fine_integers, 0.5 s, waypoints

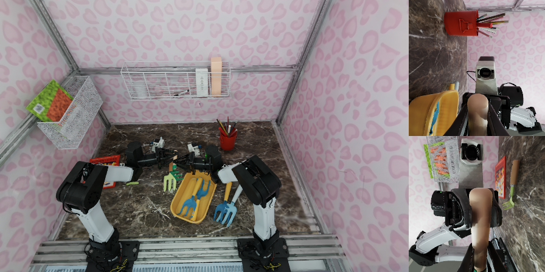R 319 54 160, 13 99 -7, -3 -7 -100, 16. L 363 66 158, 27 -96 -11, 4 -10 99, 18. Camera -152 -79 873, 66 0 -75, -2 -100 -2
31924,5387,16023,-16359,1285,-804,1597,36324,6622,15839,16623,2440,1970,1838

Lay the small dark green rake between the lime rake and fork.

31839,5383,16248,-16279,1180,-725,0,36243,6519,16241,16555,2242,1941,0
